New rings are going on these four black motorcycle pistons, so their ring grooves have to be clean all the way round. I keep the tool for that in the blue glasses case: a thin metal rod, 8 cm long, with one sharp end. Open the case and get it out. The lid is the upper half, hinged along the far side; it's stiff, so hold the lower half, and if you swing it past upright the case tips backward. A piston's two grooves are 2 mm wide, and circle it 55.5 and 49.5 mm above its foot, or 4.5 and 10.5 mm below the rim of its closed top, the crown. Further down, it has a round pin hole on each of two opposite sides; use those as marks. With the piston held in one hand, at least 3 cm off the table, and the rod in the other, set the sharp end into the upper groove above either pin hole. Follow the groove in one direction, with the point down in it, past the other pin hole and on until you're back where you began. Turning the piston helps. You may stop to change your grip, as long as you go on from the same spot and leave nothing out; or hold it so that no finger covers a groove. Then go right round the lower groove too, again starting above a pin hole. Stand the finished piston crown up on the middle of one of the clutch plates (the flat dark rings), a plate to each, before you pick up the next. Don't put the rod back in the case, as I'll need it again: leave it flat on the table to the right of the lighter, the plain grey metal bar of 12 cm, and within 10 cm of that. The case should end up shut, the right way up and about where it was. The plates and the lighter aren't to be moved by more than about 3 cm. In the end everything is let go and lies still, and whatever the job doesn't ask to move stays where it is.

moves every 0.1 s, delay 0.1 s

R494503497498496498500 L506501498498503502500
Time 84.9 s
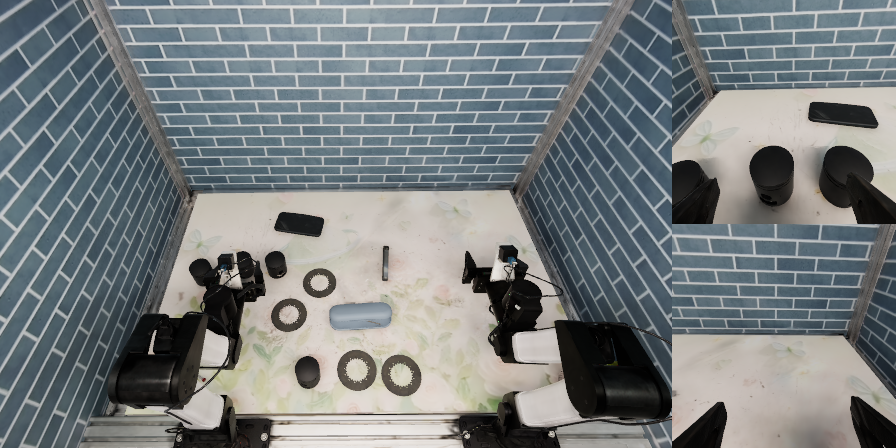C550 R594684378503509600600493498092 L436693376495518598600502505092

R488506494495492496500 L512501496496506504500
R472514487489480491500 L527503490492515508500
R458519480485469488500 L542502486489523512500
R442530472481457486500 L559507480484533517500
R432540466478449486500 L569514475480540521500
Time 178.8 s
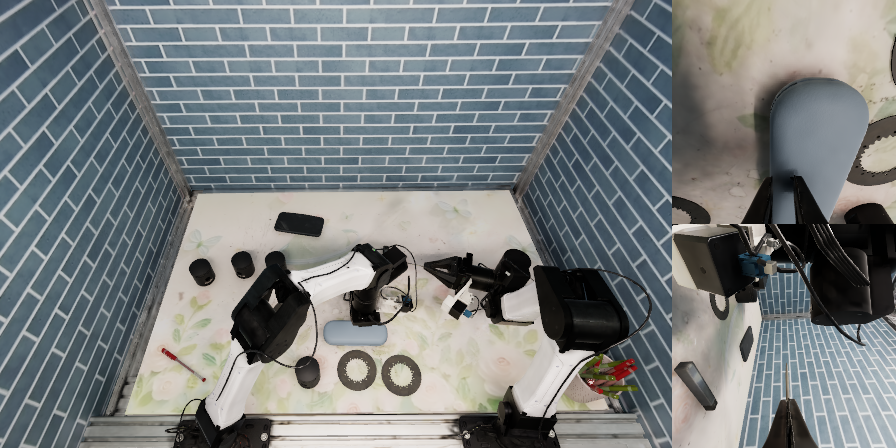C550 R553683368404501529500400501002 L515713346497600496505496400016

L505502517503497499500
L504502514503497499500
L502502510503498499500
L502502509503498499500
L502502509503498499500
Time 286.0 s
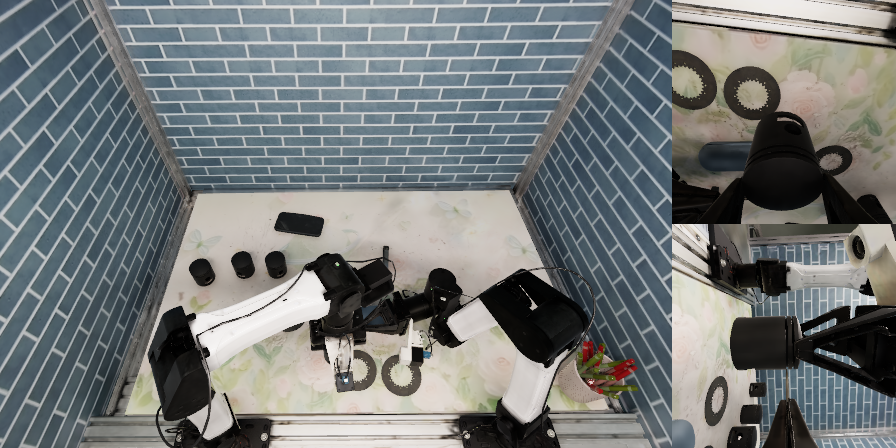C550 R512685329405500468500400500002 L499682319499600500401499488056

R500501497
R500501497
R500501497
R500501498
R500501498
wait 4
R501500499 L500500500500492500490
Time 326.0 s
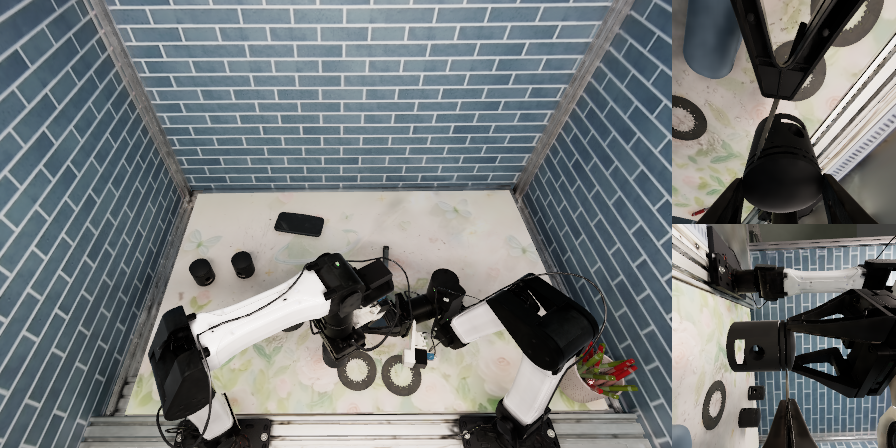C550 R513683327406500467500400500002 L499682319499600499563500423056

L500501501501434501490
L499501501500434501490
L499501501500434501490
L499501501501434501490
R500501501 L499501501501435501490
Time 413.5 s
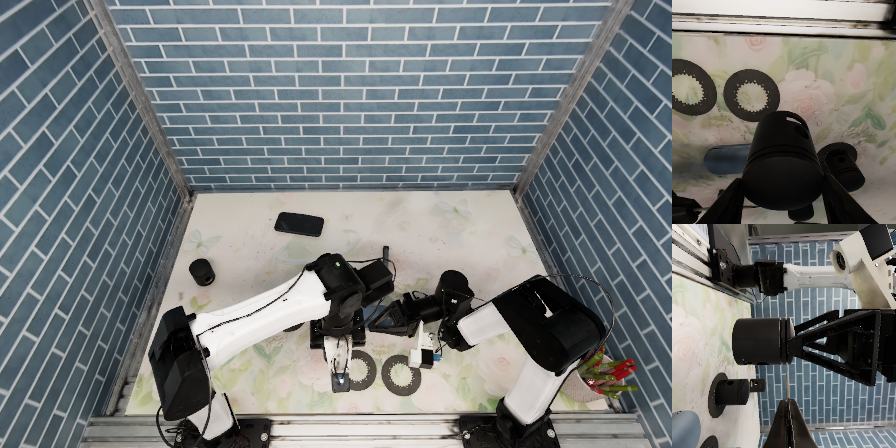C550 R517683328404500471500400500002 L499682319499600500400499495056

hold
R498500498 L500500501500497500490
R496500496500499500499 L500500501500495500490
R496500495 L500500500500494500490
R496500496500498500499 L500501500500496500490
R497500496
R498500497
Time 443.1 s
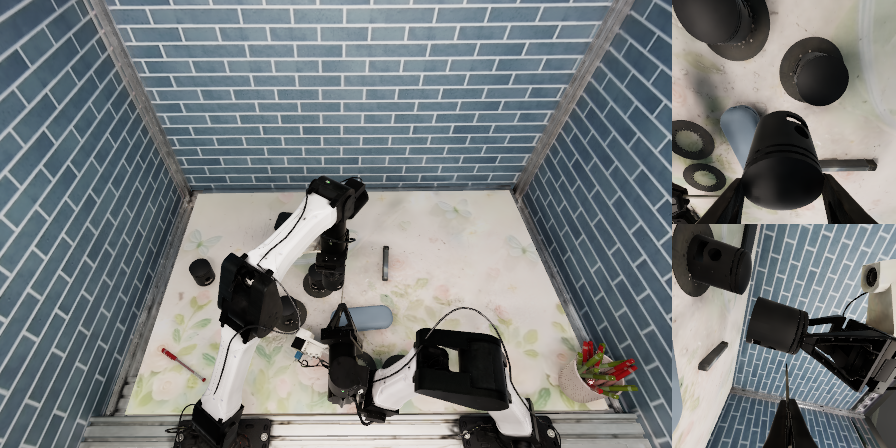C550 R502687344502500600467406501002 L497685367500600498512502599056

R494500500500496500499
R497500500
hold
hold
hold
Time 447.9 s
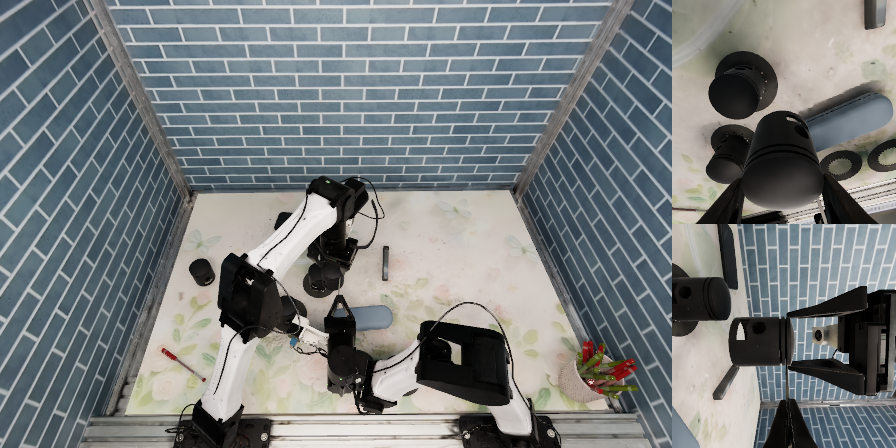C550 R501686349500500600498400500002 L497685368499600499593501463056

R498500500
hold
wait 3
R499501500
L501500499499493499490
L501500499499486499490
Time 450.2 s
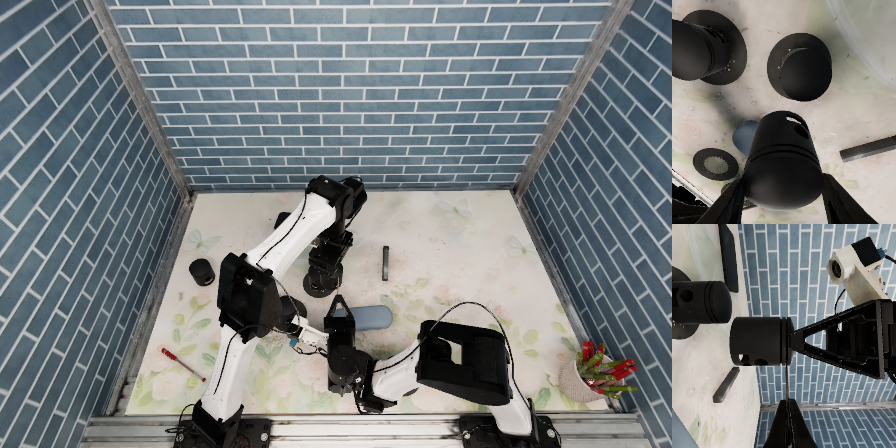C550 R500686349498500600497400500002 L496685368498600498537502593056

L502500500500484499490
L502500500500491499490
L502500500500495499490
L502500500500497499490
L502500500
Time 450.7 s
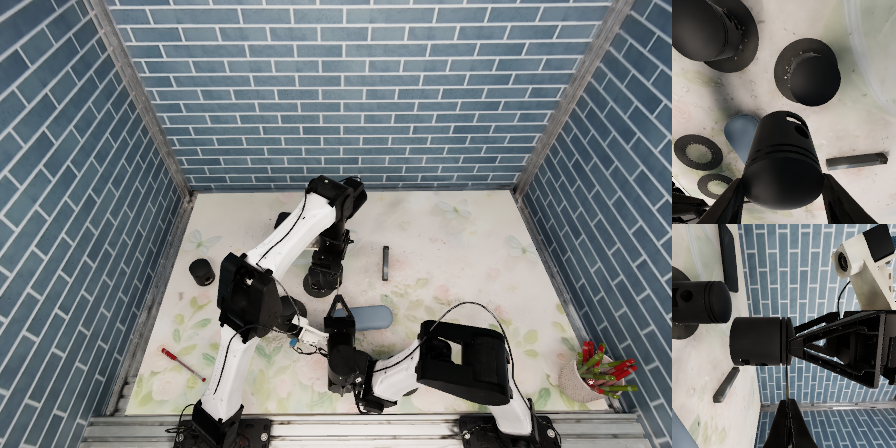C550 R500686349498500600498400500002 L496685368498600498524502597056

L502500500
hold
hold
hold
hold
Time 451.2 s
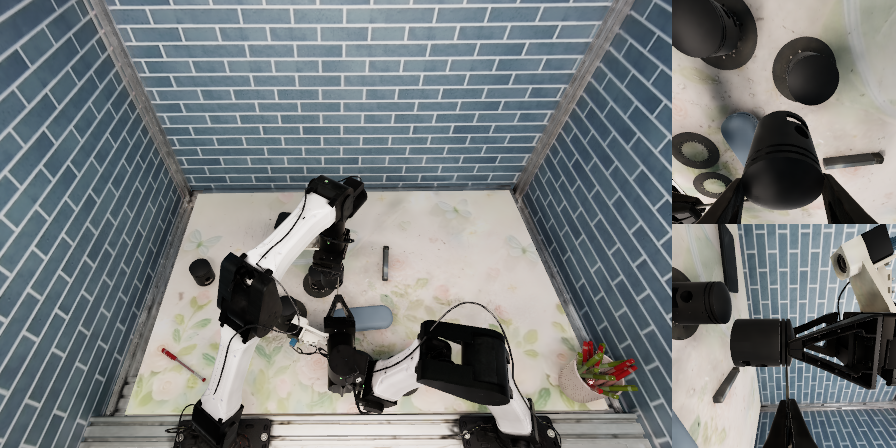C550 R500686349498500600498400500002 L497685369500600499523501597056

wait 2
R501500493500502499499
R502499487500504500499
R505499483500502499499 L499500498500507501490
R508500481500499499499 L498500498500513502490
R515500484500494499499 L497500497501525502490
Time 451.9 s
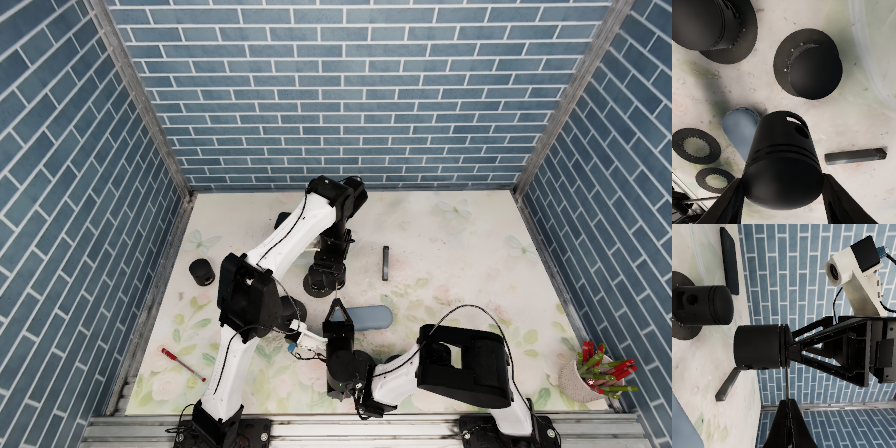C550 R499687345496500600497400500002 L498685368502600497527502596056

R519497486500491500499 L496499496501535502490
R521491489500485502499 L495499493502548502490
R520489491500480505499 L496496493503558501490
R519491493500476505499 L497494491504566500490
R517492495500474505499 L499493492504570499490
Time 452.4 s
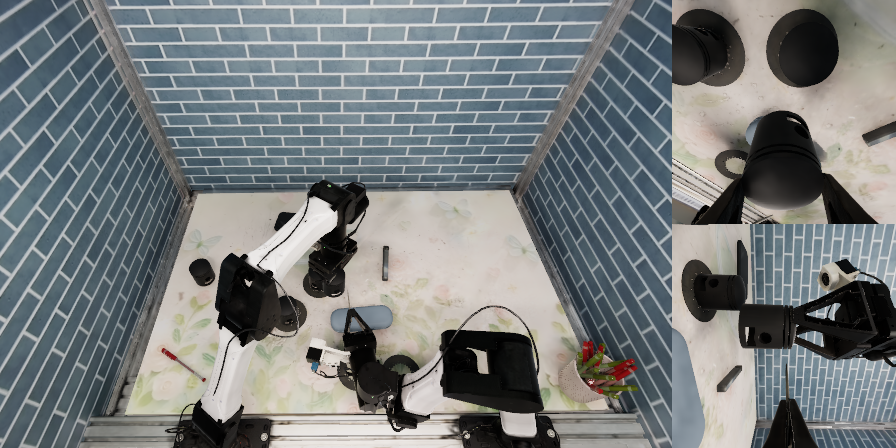C550 R508687340480502598493400500002 L497686363500600494568504574056

R515492498500473505499 L499494491504572499490
R513491496500472505499 L499496491504573499490
R510491495500470505499 L499496489504573499490
R509491493500469505499 L500496489505574498490
R507492492500468505499 L501495488505574498490
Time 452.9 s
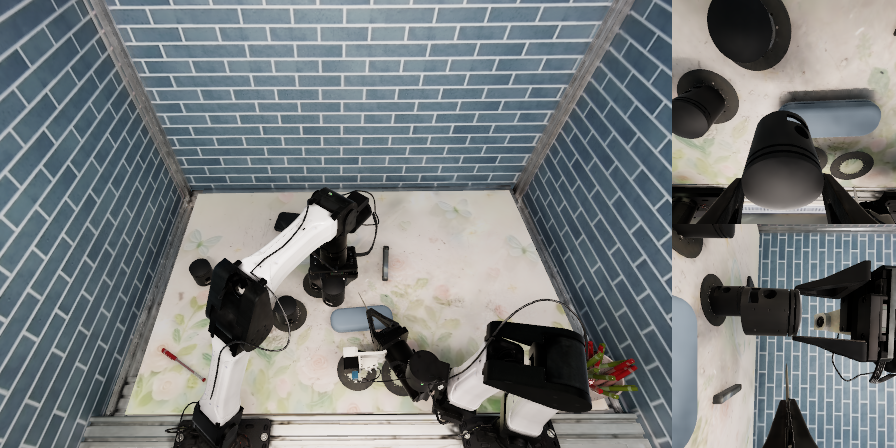C550 R520687341448504585494400501002 L497685355499600494599501488056

R505492490500466504499 L501495487505575498490
R502492488500465504499 L501496486505575498490
R501492485501463503499 L501496485505576498490
R499495482500462502499 L501496483505576498490
R498497480500461501499 L502496483505577498490
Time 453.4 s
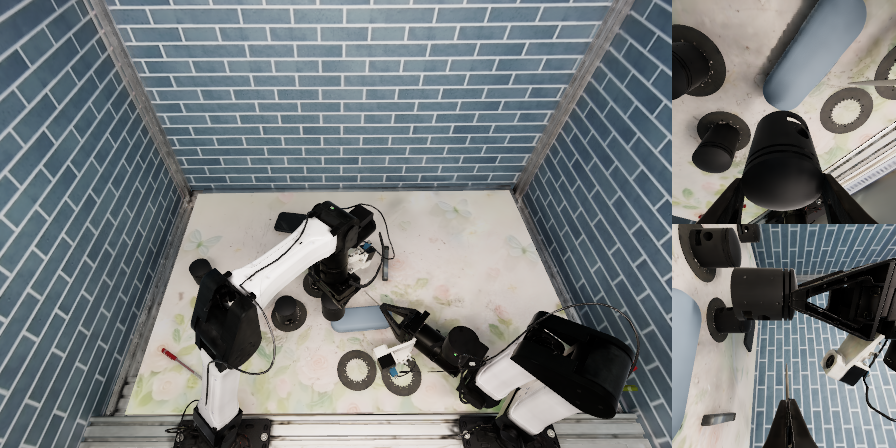C550 R526686343422502563498400500002 L497684345498600494552496415056

R497498477500460501499 L502497481505578498490
R495498478500459501499 L502497480505578498490
R493499479499459500499 L502497478505579498490
R493500480499459500499 L502497477504579497490
R490502478499459499499 L503497476504580497490
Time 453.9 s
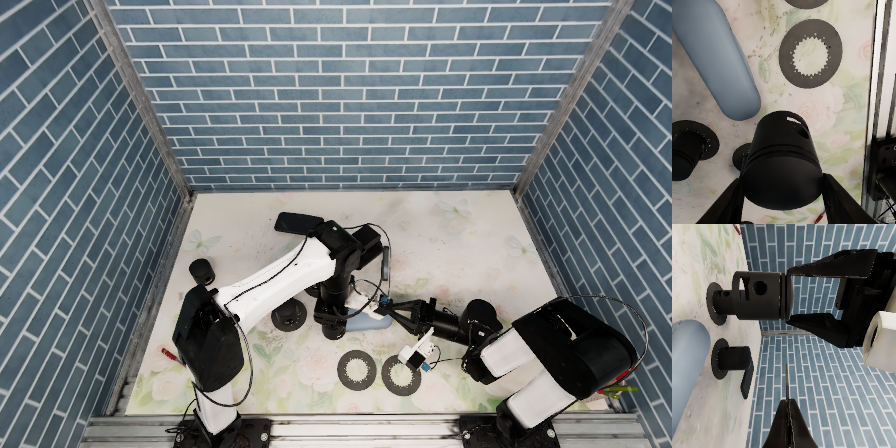C550 R527684340404499528500400498002 L498683334498600495470495405056

R488506478497460498499 L503498474504581498490
R485507478496465498499 L503498476504574498490
R484508480495469498499 L503499479504567498490
R484509482495476497499 L502499487503553499490
R483508484494481497499 L502500491503542499490
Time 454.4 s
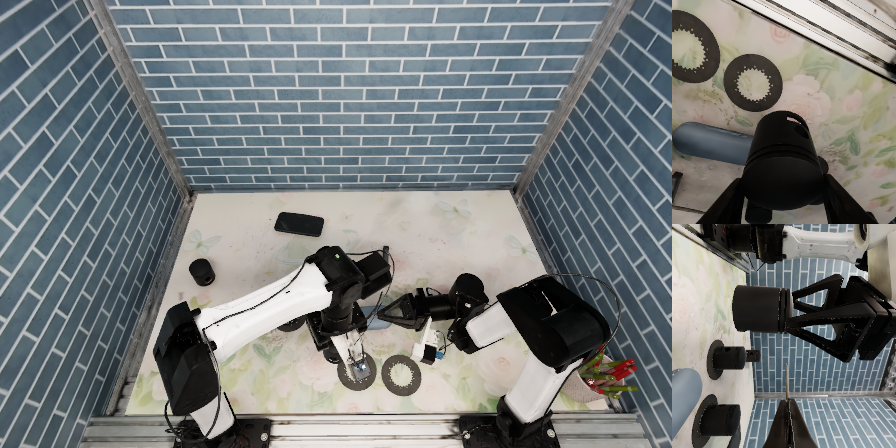C550 R520683334402499481502400495002 L498681320499600497404498472056

R486507489495489497499 L501501498503527500490
R489508494494495497499 L500502502503516500490
R493508499494499497499 L500501505503508500490
R495508503495501497499 L500501506503505500490
R496508504495502497499 L500501506503503500490
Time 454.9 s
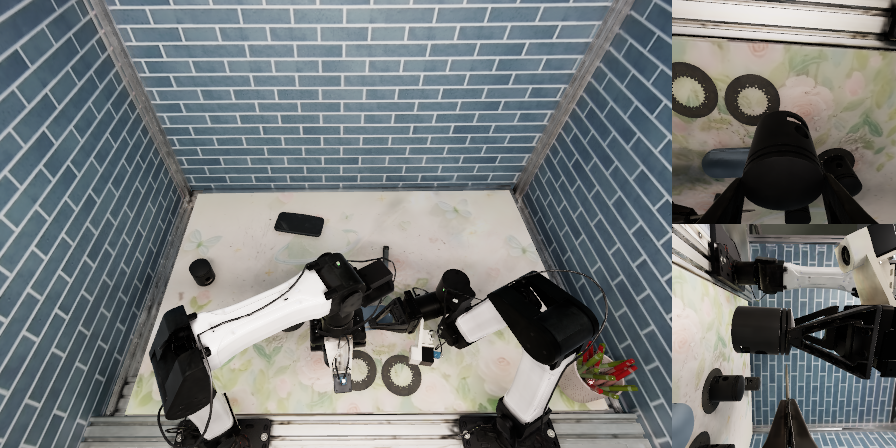C550 R517683329405499470502400496002 L499681318499600497400499493056

R496507505495502497499 L500501505503502500490
R496506505496502498499 L500501505
R496506504496502498499 L500500504
R497505504497501498499 L500500502
R498504504497501498499
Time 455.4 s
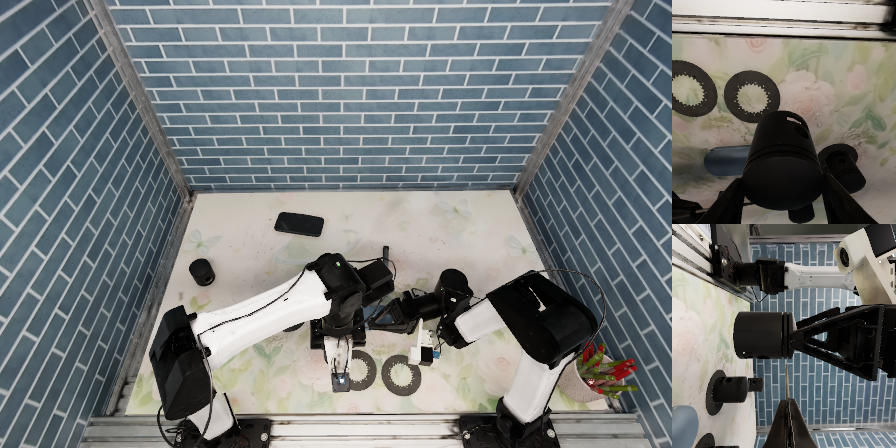C550 R517684330405500470501400498002 L499682319499600499400499495056

R499502503
R500501502
hold
hold
hold
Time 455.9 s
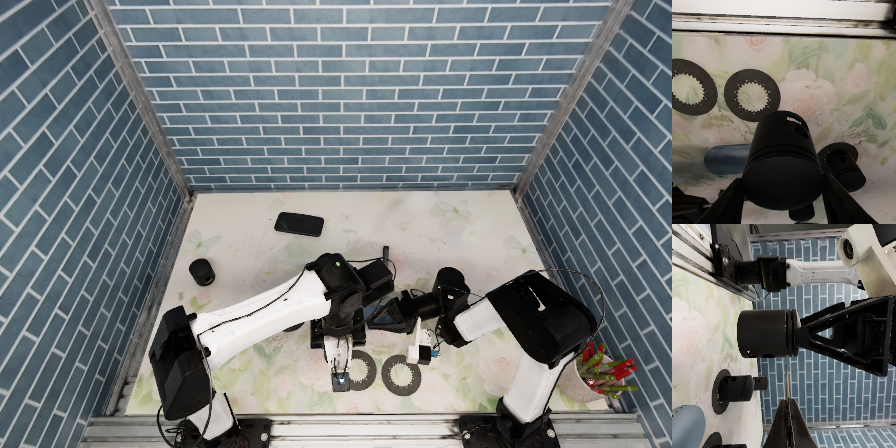C550 R516685330404501471499400501002 L499682319499600499400499495056

hold
R499498498 L500500500500495500490
R497498496501499501499 L500500500500491500490
R497498495 L500500500500492500490
R497499494 L500500500500494500490
R497499495500499500499 L500500500500496500490
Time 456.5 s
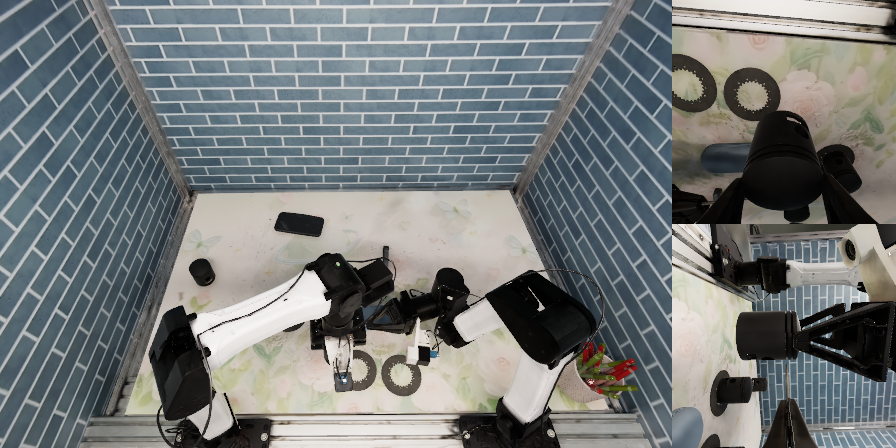C550 R515684330405500470500400500002 L499682319499600499400499490056

R497500494
R498500495
R499500496
R500500497
R500500497
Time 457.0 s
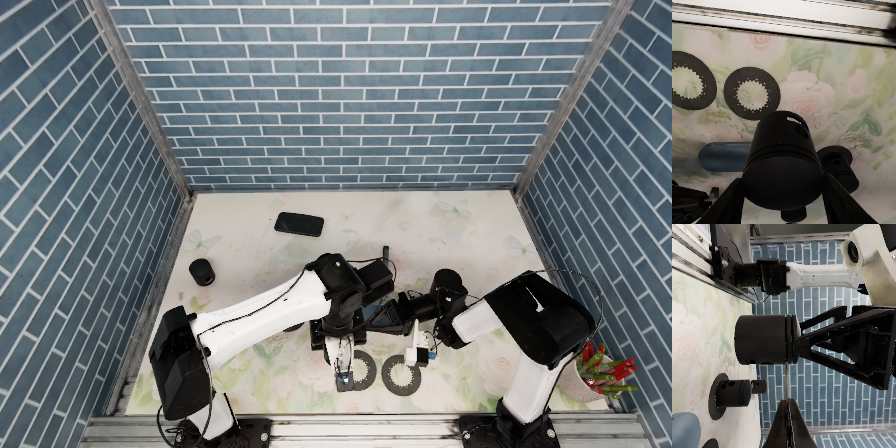C550 R515684329405500470500400500002 L499682319499600499401499488056

R501500497
R501500497
R501500497
R501500497
R501500497
R501500498
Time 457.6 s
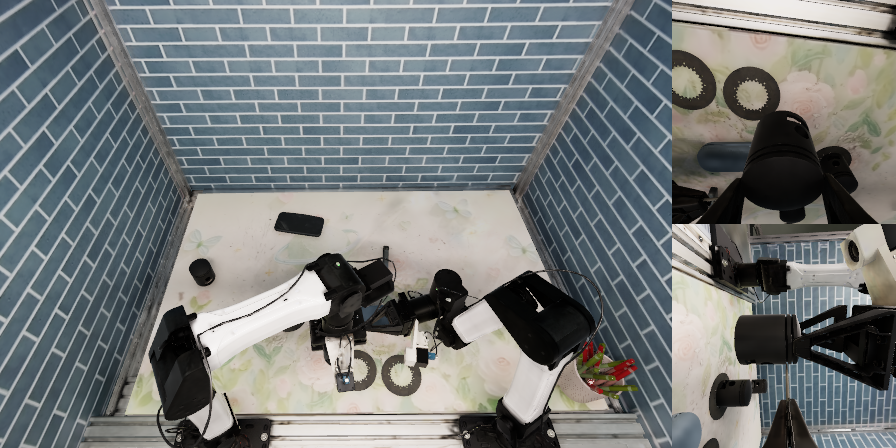C550 R515685329405501470499400500002 L499682319499600499401499487056

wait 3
R499499498500498500499
R499499497
R499499497 L500500500500493500490
R499499498 L500500500500485500490
R500499498 L500500500500470500490
R500499498 L500500500500458500490
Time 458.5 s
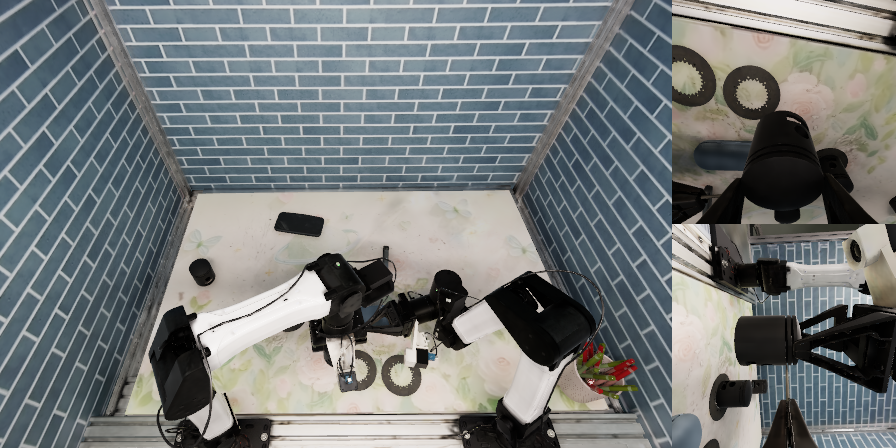C550 R514685329405501470499400500002 L499682319499600499402499480056

R501499498 L500500500500449500490
R501499498 L500499501500445500490
R501499498500498501499 L500500501501443500490
R501499498 L500499501501442500490
L501499501501442500490
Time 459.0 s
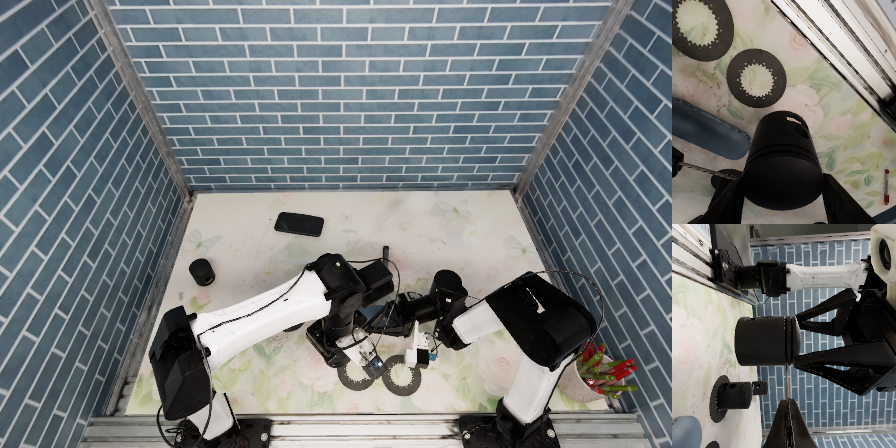C550 R515684328405500469499400501002 L498682319499600499435498424056

L501500501501441500490
R500502499 L501501502501441500490
L501501502501441500490
R500501500 L501501503501441500490
L501501503501441500490
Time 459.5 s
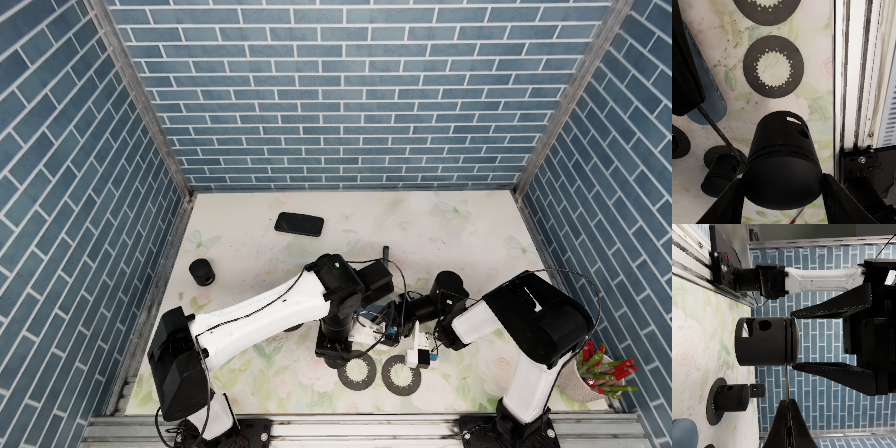C550 R515684328405500468501400500002 L499681318499600499499499400056

L501501503501441500490
R500501500500500499499 L501501503501441500490
L501501503501449500490
L501501503501457500490
L501501503501471500490
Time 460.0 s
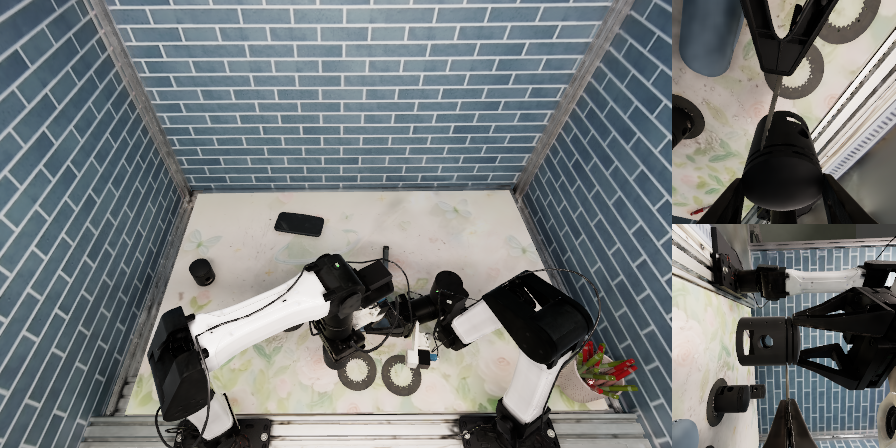C550 R515684327406500467500400499002 L499682318499600498559499419056

L501501503501483500490
L501501503501491500490
L501501504501495500490
L501501504501497500490
L501501504
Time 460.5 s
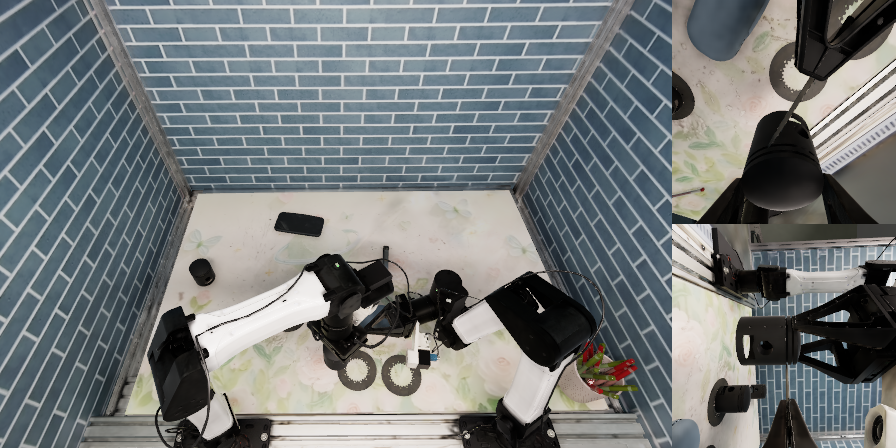C550 R515684327406500467500400499002 L499682318499600498569499428056

L501501504
L501501504
L501501504
L501501503
L501501503
L501501503
L501501502
hold
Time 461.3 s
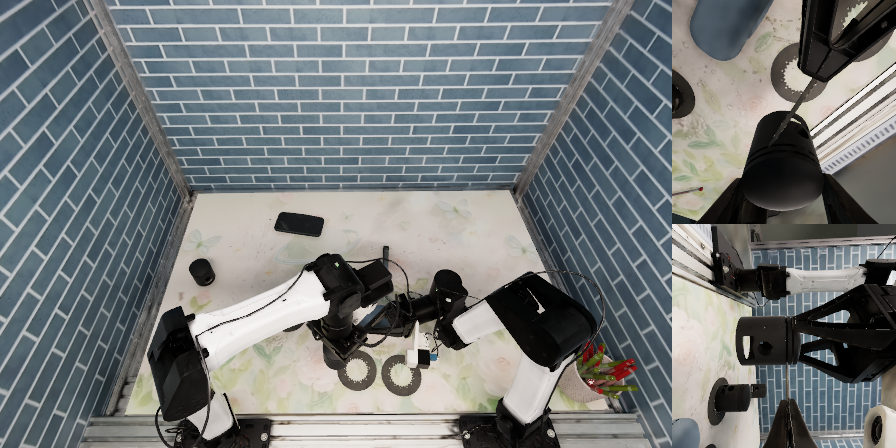C550 R515684328405500468500400499002 L499682318499600498570499429056

hold
hold
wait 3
L500500500500493500490
L500500500500485500490
L500500500500471500490
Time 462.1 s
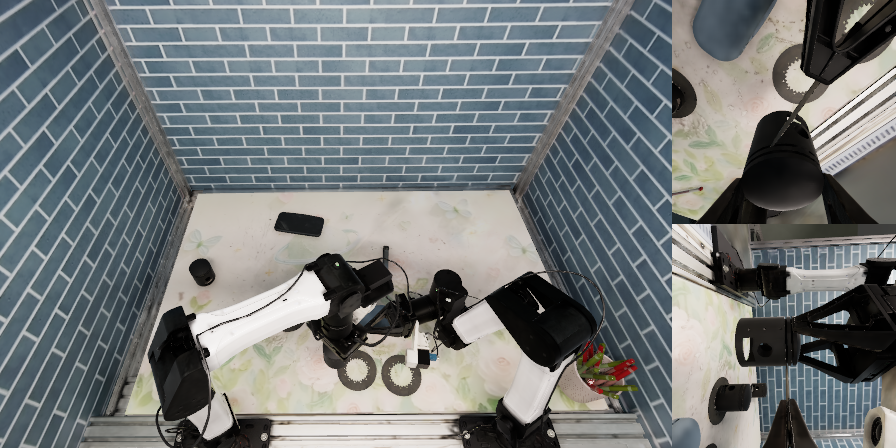C550 R515684328405501468500400500002 L499682318499600498574500432056

L500500500500461500490
R501499499500498500499 L500500500500453500490
R501499498 L500500500500449500490
L500500500500447500490
R501499499 L500499500500446500490
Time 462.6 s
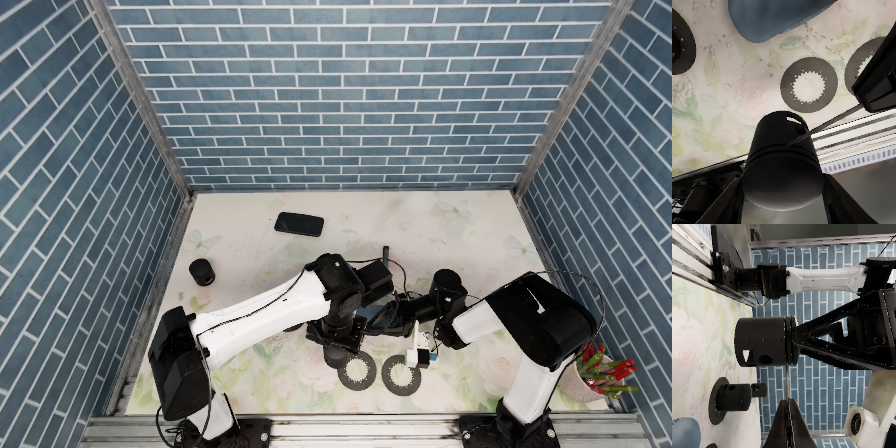C550 R515684328405501468499400500002 L499682318499600498597501477056

R501499499 L500500500500446500490
R502499499 L500500500501445500490
L500500501501445500490
L500500501501445501490
L500500501501446501490
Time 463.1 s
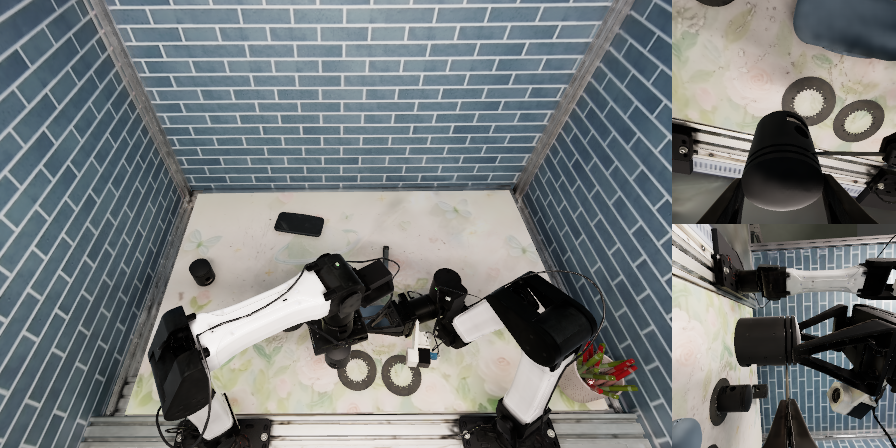C550 R515684328406501467499400501002 L499682318499600498591501541056

L500500501501446501490
L500499501501453501490
L500500501501460501490
L500499501501474501490
L500500502501484500490
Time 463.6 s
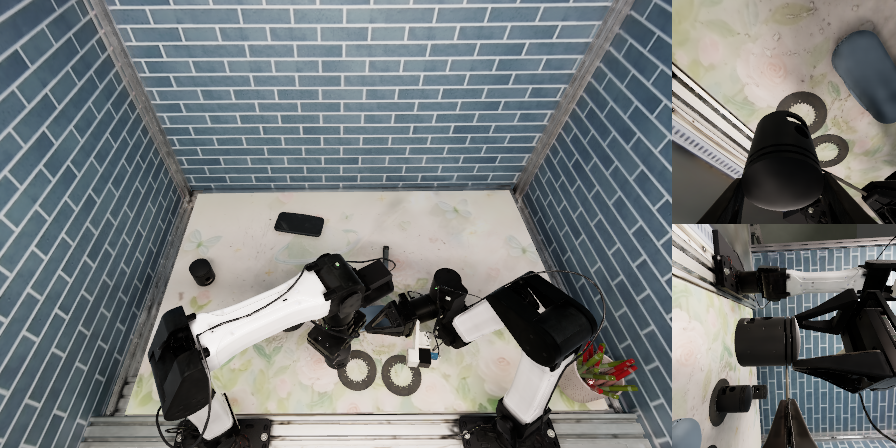C550 R515684328406501467499400500002 L499682318499600497558503581056

L500499502501492500490
L500499501501496500490
L500499502501497501490
hold
hold
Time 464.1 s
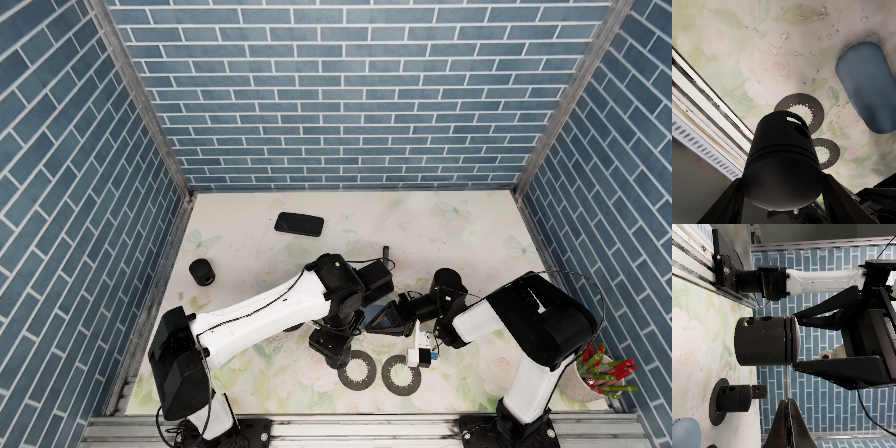C550 R515684328406501467499400500002 L499682318500600497552503585056

hold
hold
hold
hold
hold
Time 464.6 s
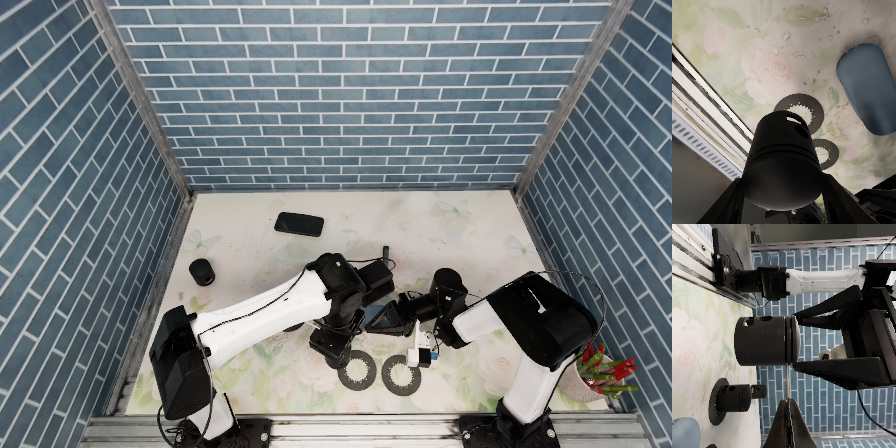C550 R515684328406501467499400500002 L499682318499600497551503586056

R504500507500503500499
R507501514500506500499
R514501517500509500499 L499501505501503500490
R518501517500512500499 L499501507500506500490
R521502517500518500499 L498502511497512499490
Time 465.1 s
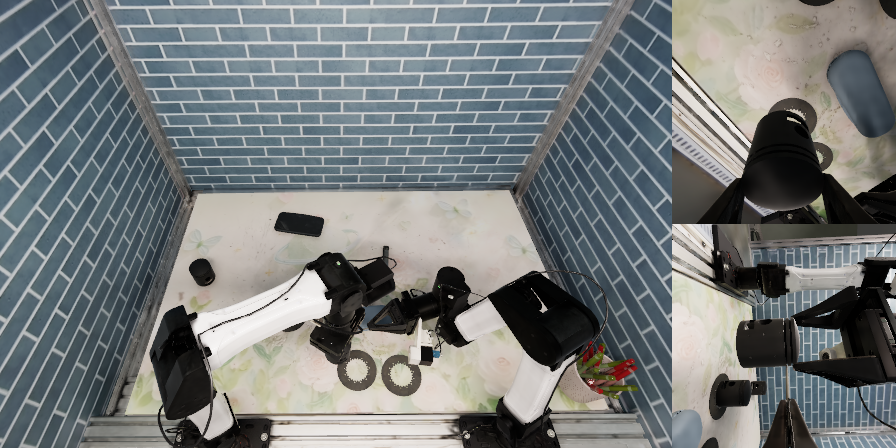C550 R518684330405500470500400500002 L499681322499600502552499585056

R521502517500523500499 L498502515496517500490
R516501519500529500499 L498503521495524500490
R512500523500535501499 L498503524495529500490
R507500524500539501499 L498504525494534500490
R504500526500542501499 L498504524494537500490
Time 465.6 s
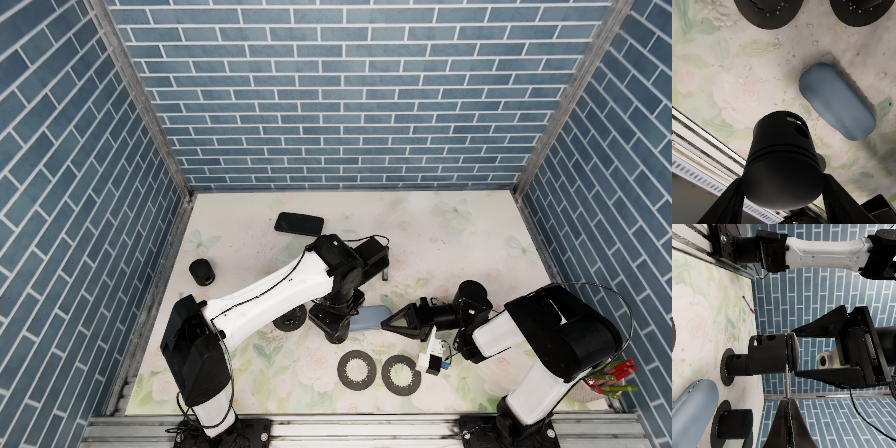C550 R524685331400501496499400500002 L499682334498600503569499572056

R501499526501543501499 L498503522494539500490
R501498528501544501499 L498503519494540500490
R501499531501545501499 L498503517494541500490
R502498532500546501499 L497503516493542501490
R503498533500546502499 L497503514493543501490
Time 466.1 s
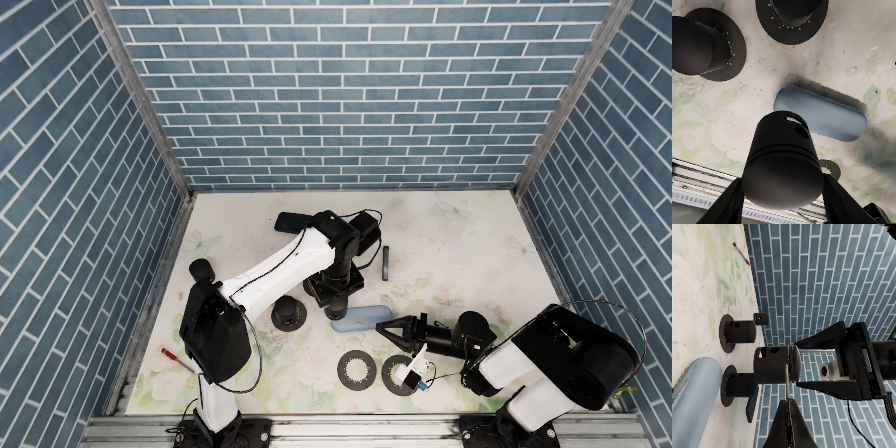C550 R519686330405503531497400500002 L499683348499600504593500537056

R505498533501547502499 L498503513493544501490
R506499534500548502499 L497503511493544500490
R506500534500548502499 L498503510493544500490
R505495535501548503499 L498503509493545500490
R505495533501547504499 L499503508493545500490
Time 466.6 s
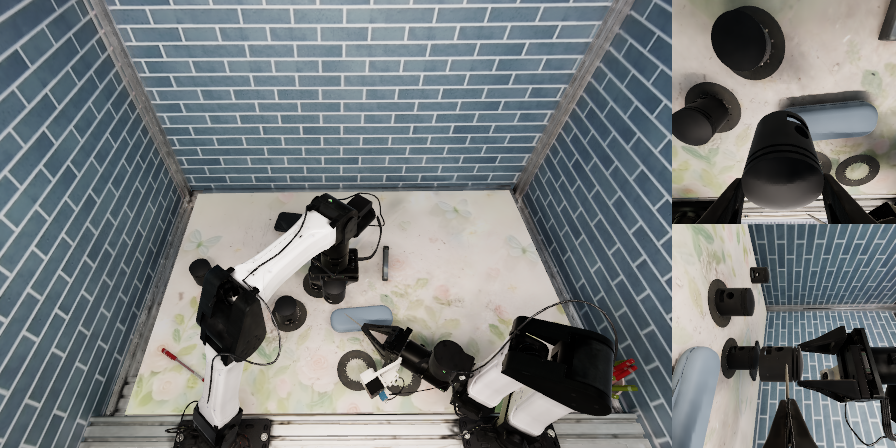C550 R512687332423504564495400500002 L498683358498600504599502490056

R505497530501546503499 L500503506494546500490
R505501526500545502499 L500503505494546500490
R505503524500544501499 L500503504493546499490
R504505521499543501499 L501502504493546499490
R503507521499541499499 L501503503493546499490
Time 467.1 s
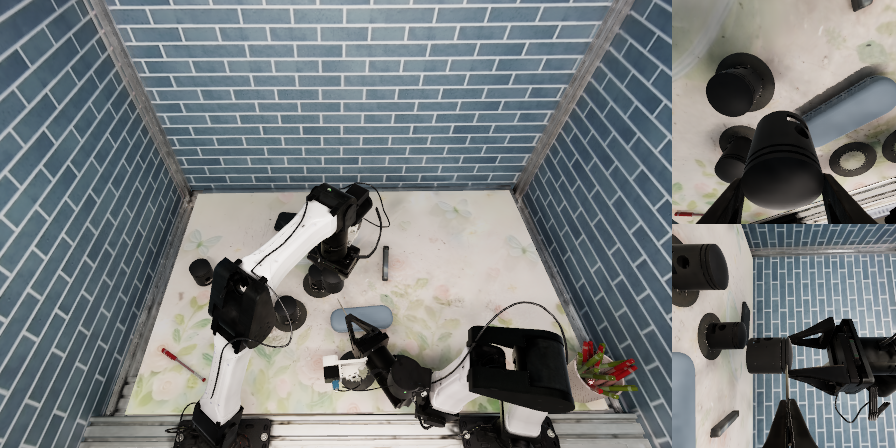C550 R504685337455499589499400499002 L497684366497600504582505442056

R502509520499540498499 L501503500493547499490
R504510520499536498499 L501503497493543499490
R505511519499533497499 L502503496493539499490
R509511518499527496499 L503502494493532498490
R510511517499523497499 L503503493493526498490
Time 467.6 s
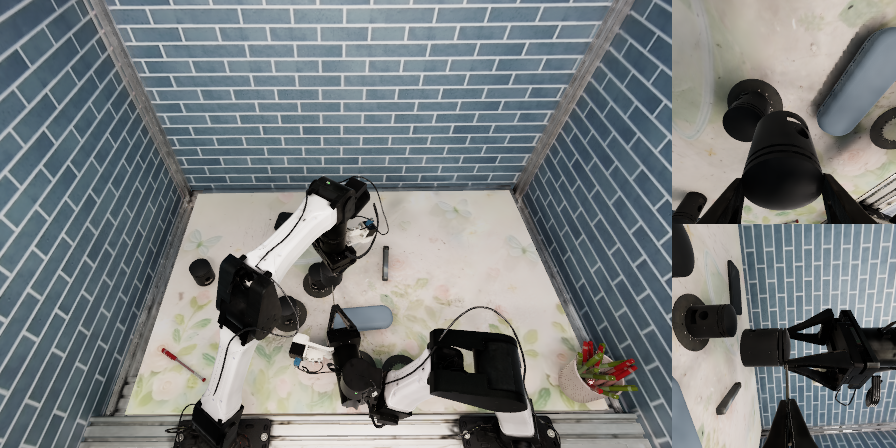C550 R498684342484499599501400499002 L496684369497600504550505413056

R513511515499517497499 L503503491493517497490
R514511514499513497499 L503503490493511497490
R515510512499511497499 L504503490493507497490
R513509509499509498499 L504502490494504496490
R511509507499508498499 L505503490494503496490
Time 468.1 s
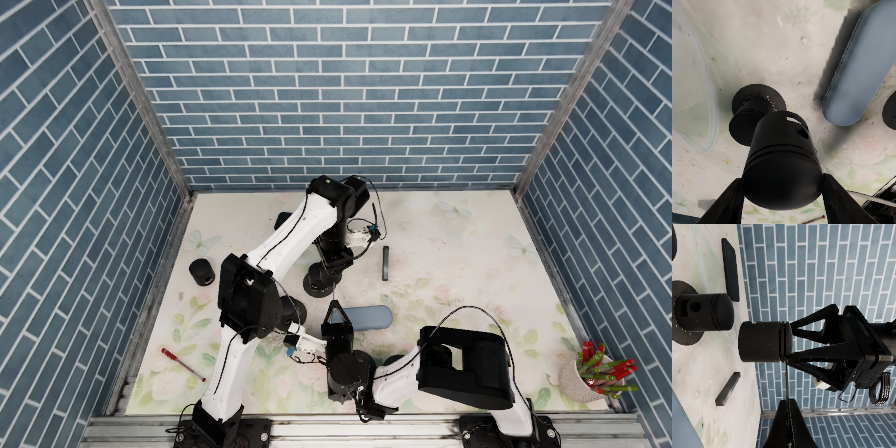C550 R498685345494499600499400499002 L496684370496600504535505406056

R510508506499508499499 L505503490494503496490
R510507506499508500499 L504503490494502497490
R510506506499508501499 L503503491495501497490
R509506505500507501499 L502502493496500498490
R507506503500505500499 L501502495497500499490
